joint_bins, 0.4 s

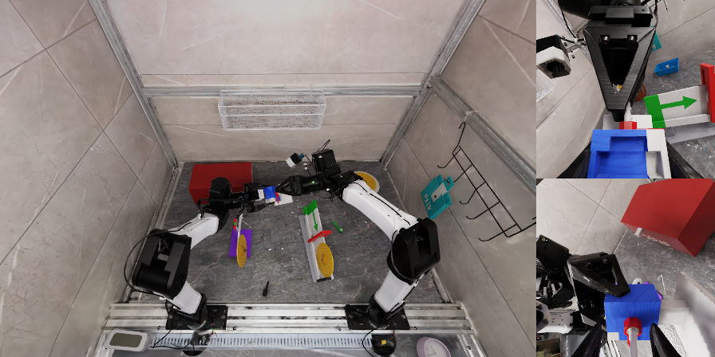R joints 27 101 88 -29 -47 21, 362 13 262, 12 88 -46, 52 -45 -73, 45. L joints -15 92 48 33 60 40, 354 59 240, 25 -97 -8, -84 -18 -51, 56. Camera -116 60 901, 64 0 -77, 0 -100 0

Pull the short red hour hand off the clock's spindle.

128 128 127 130 127 128 123 128 128 128 128 128 128 42
